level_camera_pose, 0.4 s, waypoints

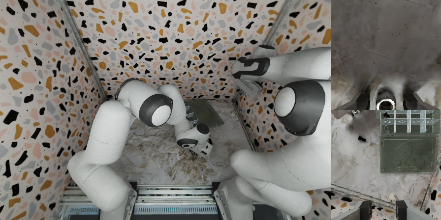R 472 571 634, -1 100 0, -33 -1 94, 27. L 202 879 377, 0 100 -2, 82 -1 -57, 38. Camera 894, 1 76 65, 100 -1 0
R618643408499600500467499594027 L550720344500600498582499443038

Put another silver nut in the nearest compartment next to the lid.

R618643408499600500467499594028 L550719344500600500582500443039
